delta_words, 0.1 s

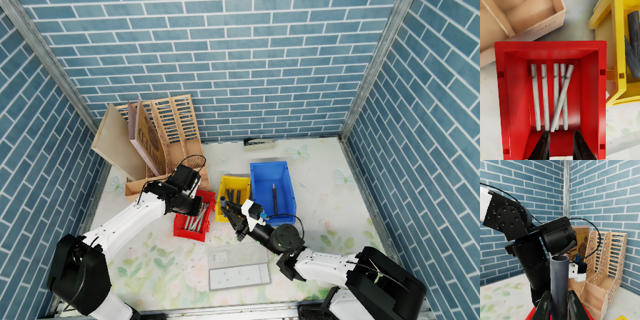R -51 624 317, -82 -24 52, 54 0 84, 14. L -181 776 392, 12 94 32, 97 -5 -23, 20. Camera 888, -2 79 62, 100 2 0

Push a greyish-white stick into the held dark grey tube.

R right 0 tipaway 0 close 14 L left 4 down 7 near 5 tipnear 4 ccw 1 tipleft 2 open 1
